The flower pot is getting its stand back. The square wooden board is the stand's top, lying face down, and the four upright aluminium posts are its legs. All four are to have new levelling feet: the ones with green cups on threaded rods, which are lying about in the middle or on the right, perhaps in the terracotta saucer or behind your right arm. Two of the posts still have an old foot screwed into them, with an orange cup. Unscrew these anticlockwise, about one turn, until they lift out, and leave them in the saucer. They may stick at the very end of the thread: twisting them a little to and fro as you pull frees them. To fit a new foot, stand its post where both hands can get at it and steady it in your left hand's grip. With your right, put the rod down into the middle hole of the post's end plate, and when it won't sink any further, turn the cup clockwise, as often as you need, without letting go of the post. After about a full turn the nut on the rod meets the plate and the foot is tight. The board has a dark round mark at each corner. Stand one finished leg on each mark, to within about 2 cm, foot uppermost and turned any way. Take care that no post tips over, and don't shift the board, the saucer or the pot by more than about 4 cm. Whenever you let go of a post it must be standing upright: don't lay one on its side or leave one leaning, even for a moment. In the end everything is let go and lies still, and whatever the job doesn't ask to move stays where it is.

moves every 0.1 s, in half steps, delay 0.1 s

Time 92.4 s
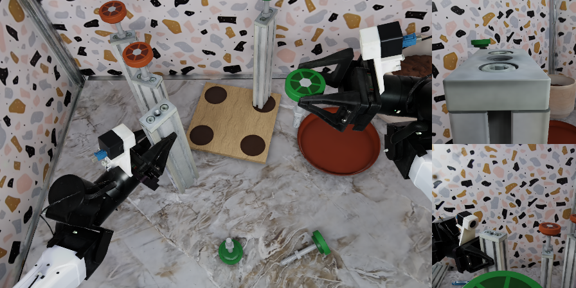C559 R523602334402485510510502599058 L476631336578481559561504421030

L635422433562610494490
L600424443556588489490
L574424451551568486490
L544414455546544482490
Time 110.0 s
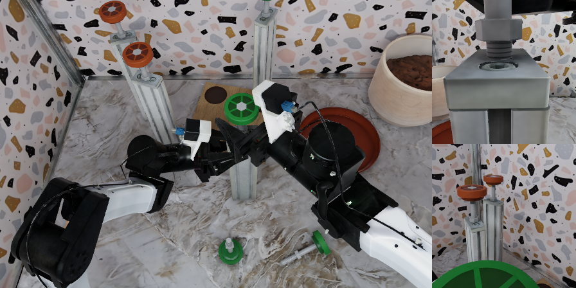C559 R500623341425501566566499575086 L503651336599484501501502400030

R476476435498368496500 L498500503
R485484434496368495500 L499500504
R495490436496376495500 L499500504
R504490441495386496500 L498500506
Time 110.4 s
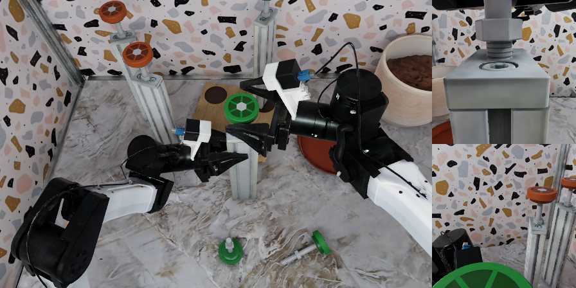C559 R498621339401502514514500599086 L503651336599484501501502400030

R506492455497420498500 L496500505
R504492471498450496500 L498500506
R504492481498474496500 L499500504
R503488492500486497500 L499500504
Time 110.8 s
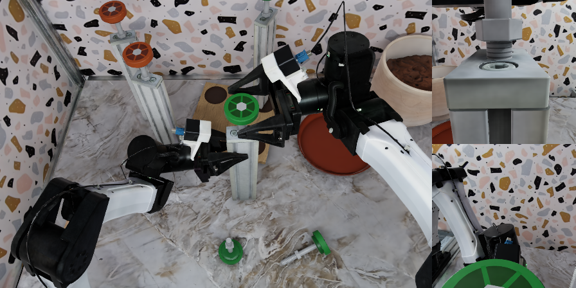C559 R498620337402503482482499598086 L503651336599484501501502400030

R502494497498494499500 L499500504
R500498500 L498500506
L498500506
L496500505
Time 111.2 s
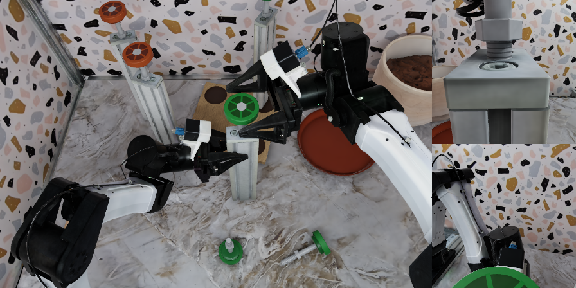C559 R498619337402503480480499598086 L503651336599484501501502400030

R502494501 L499500504
R503494500
R503494500 L499500504
R503496500 L498500506
L498500506
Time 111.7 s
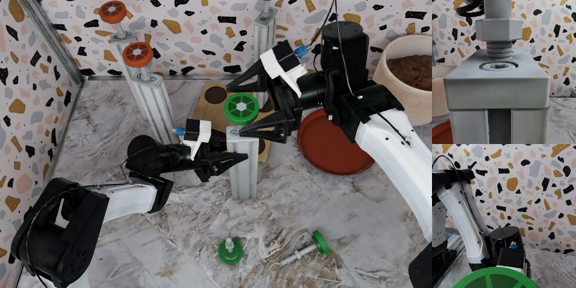C559 R499619337402503480480500598086 L503651336599484501501502400030

L499500504
L499500504
L499500504
L498500506
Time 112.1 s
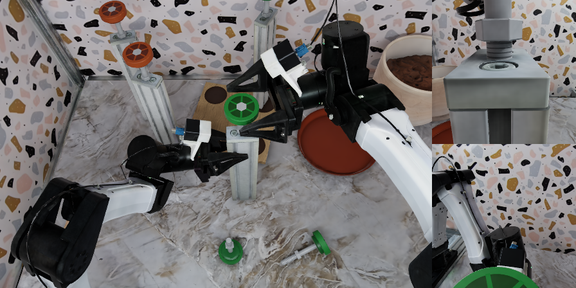C559 R499619337402503480480500598086 L503651336599484501501502400030

L498500506
L498500506
R500500500502500501460 L499500504
R498500499502500501460 L499500504
R500500500502500501460 L499500504
R498502503501502498460
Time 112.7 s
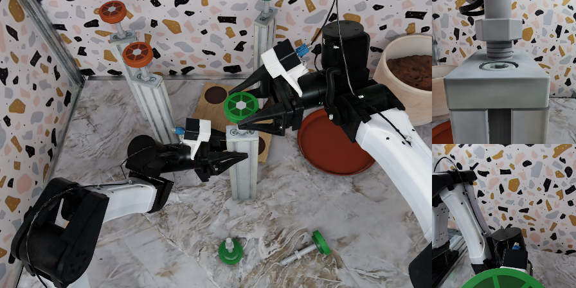C559 R499619336402503479479500598058 L503651337599484502502501400030

R499502502501502498460
R499500502501502498460
R498500506501510498490
R497498508501516498490
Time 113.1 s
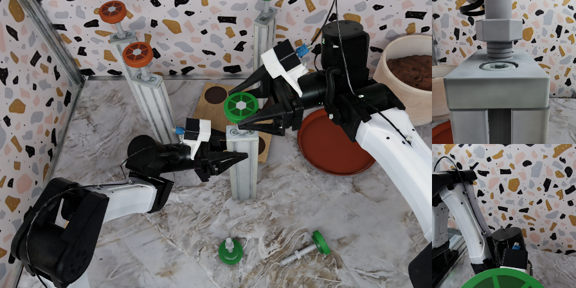C559 R499619336402503479479500598058 L503651337599484502502501400030

R496492515502536501490
R496482519503556502490
R502482534502590504490
R511484548501616506490
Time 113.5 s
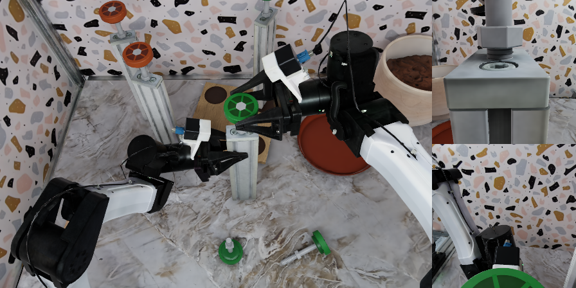C559 R499620337400504498498500600058 L503651337599484502502501400030

R522490551499630504490
R530496550496632502490
R536498545496630502490
R543500540496626502490
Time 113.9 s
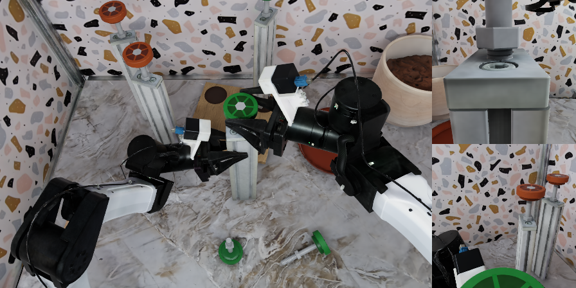C559 R498620339415505552552500585058 L503651337599484503503500400030

R549502532498624503490
R555500523498622503490 L501500496
R558500516498622503490 L501500496
R561500508499622504490 L502502494
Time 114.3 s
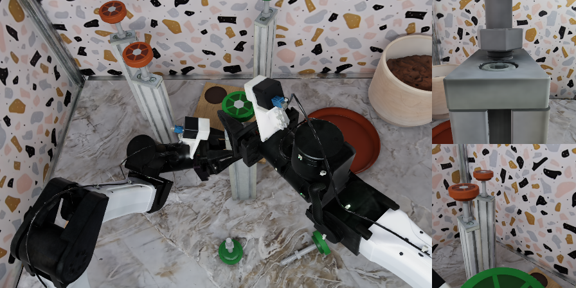C559 R499620340453505588588500547058 L503651337599484503503500400030

R559500504499626504490
R560500497500628503490
R554500491502622501490
R550500483503616500490
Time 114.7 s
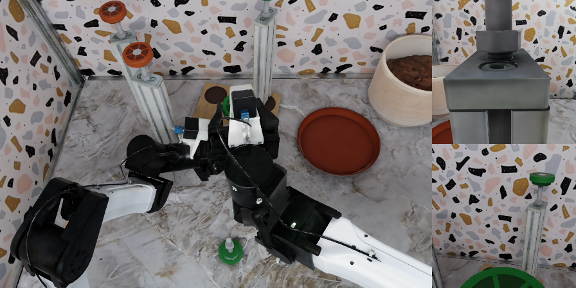C559 R500620340507505600600500493058 L503651337599484503503500400030

R536502485501586498490
R524504488500558497490
R516502489500532497490
R508500493498518499490
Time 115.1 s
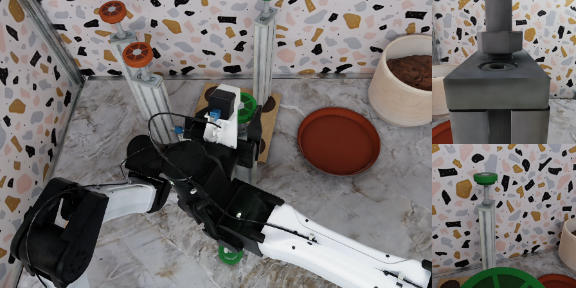C559 R501620340538504592592500462058 L503651337599484503503500400030

R505498494498512499490
R502496497500508500490
R501496496
R502496497
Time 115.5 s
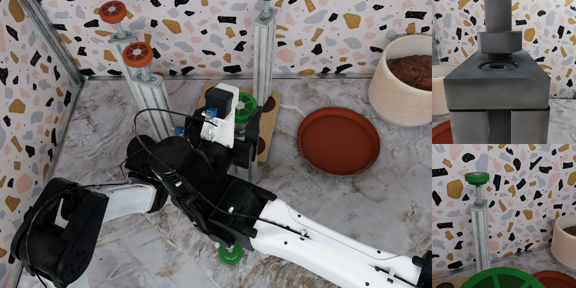C559 R501620340541504591591500459058 L503651337599484503503500400030

R501496496
R501496496
R501496496
R501496496
R502496497
R504496498
R504496498
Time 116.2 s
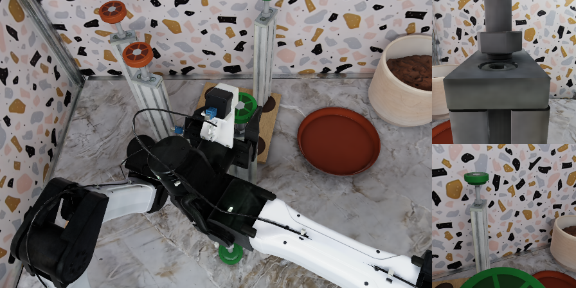C559 R501620340542504591591500458058 L503651337599484503503500400030

R504496498
R504496498
R504496498
R504496498
R504496498500502500531
R501498498500500500531
R501498498500500500527
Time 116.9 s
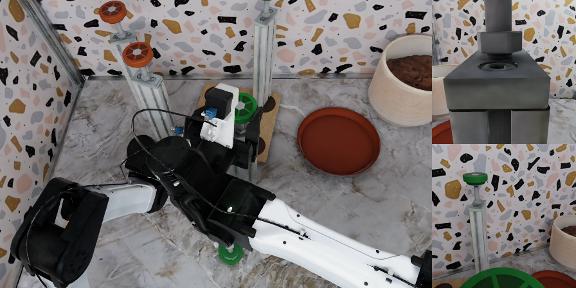C559 R502619340544504590590501456086 L503651337599484502503501400030

R497504500
R496506502
R496506502
R496506502
R493504502498490499500
R491502506500482500500
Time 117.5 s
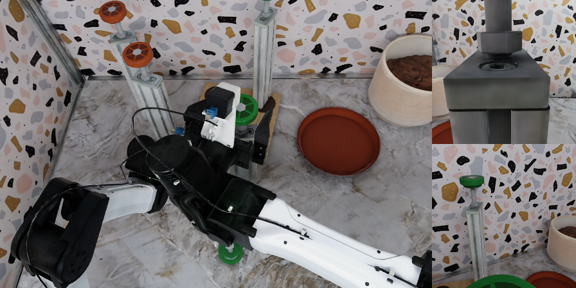C559 R502619340543504590590500456086 L503651336599484502502501400030

R485492506502462501500
R482474507505444504500
R470470503506412502500
R458464499508386503500
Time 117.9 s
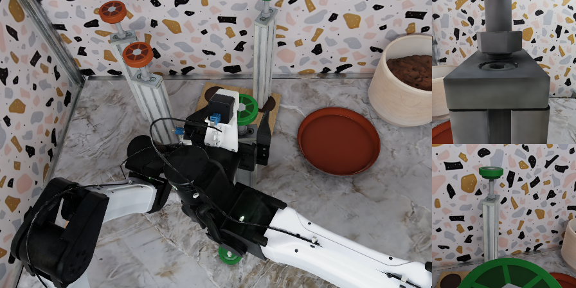C559 R501623340523506597597497477086 L503651337599484502502501400030

R456468489506374505500
R447470480505370506500
R444478471505372504500
R442488461504372501500
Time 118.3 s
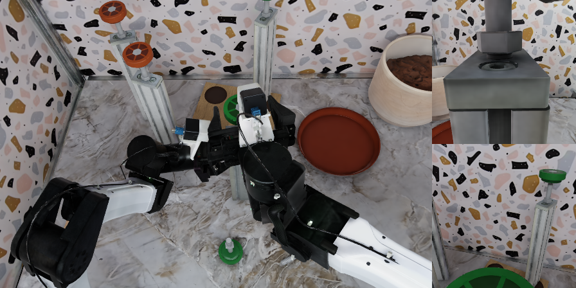C559 R501621341470507595595499530086 L503651337599484502502501400030

R446490455504374501500
R452488447506374502500
R459486437507374500500
R466484432509372502500
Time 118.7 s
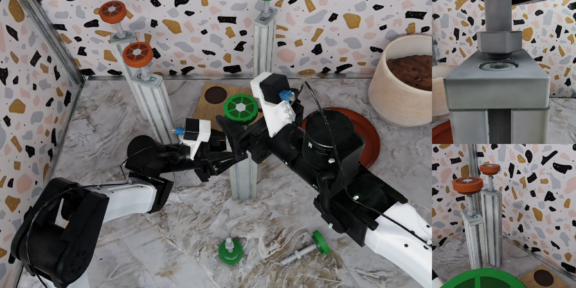C559 R500622341427508568568502573086 L503651337599484502502501400030

R471484436509370502500
R479484437508368503500
R491486438506374505500
R501490438504380505500
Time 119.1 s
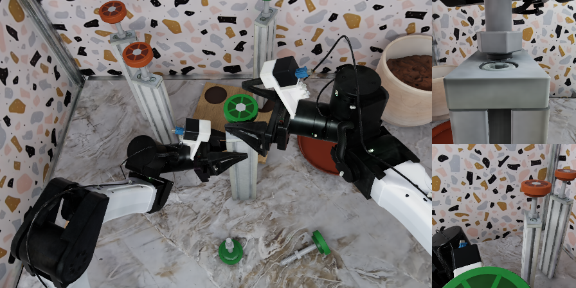C559 R499620340402506519520502598086 L503651336599484502502501400030

R504496451502410504500
R505500466500436503500
R505502476499462502500
R504498488502478501500
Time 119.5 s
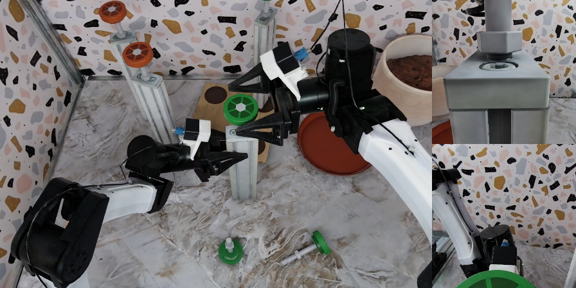C559 R498619337401504485485501599086 L503651336599484502502501400030

R505500494500488500500
R504500498502492501500
R504502501
R504504501
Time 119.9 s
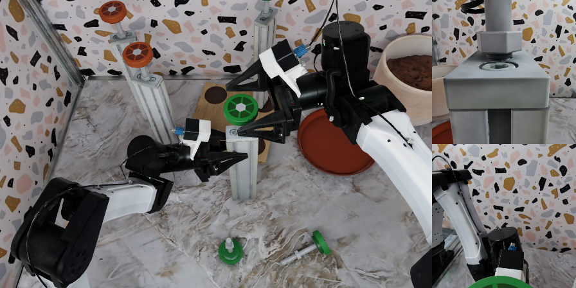C559 R498619336402504482482499598086 L503651336599484502502501400030

R504502501
hold
hold
hold
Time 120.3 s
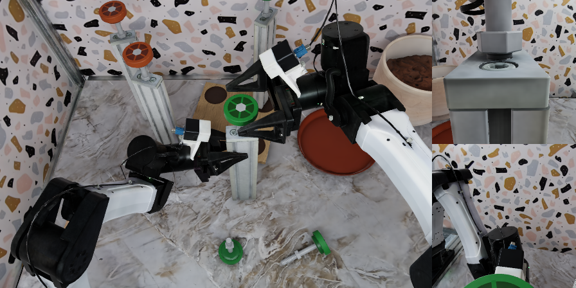C559 R498619337402504481481499598086 L503651336599484502502501400030

hold
hold
hold
hold
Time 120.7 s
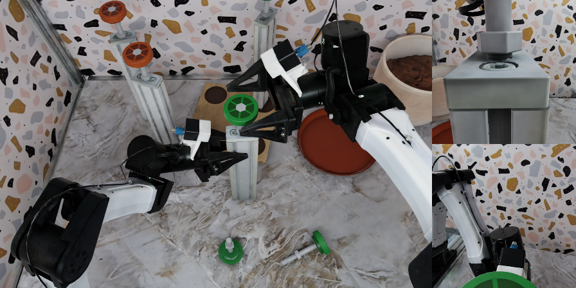C559 R499619336402503479479499598086 L503651336599484502502501400030

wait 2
R499500502500502500495
R499500502500502500495
R499500502500502500492
R499502502498502499492
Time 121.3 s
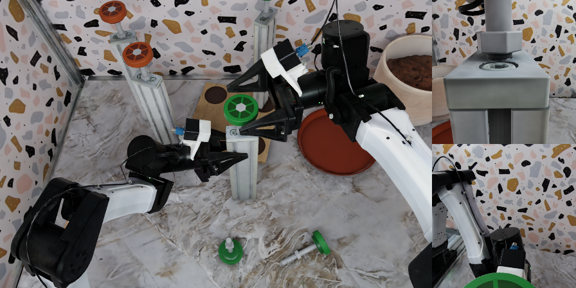C559 R499619337402503479479499598081 L503651336599484502502501400030

R500502500498502499492
R500504500498502499492
R500504500498502499492
R500504500498500499492
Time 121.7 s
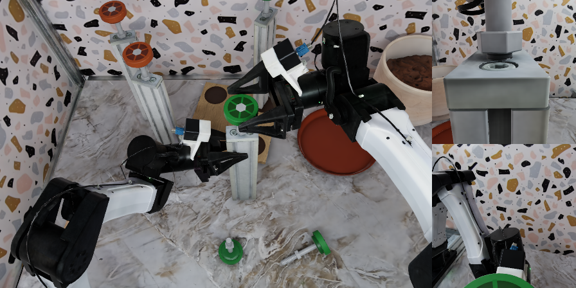C559 R499619337402503479479499598069 L503651336599484502502501400030

R500504500498500499492
R500502500498500499492
R500500500500500500492
R499498502502500501492
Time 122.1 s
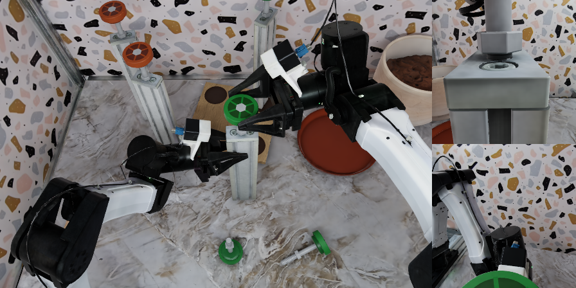C559 R499619336402503479479501598059 L503651336599484502502501400030

R498498503503502500492
R498498503503502500495
R499498502503502500495
R498494506504510501506
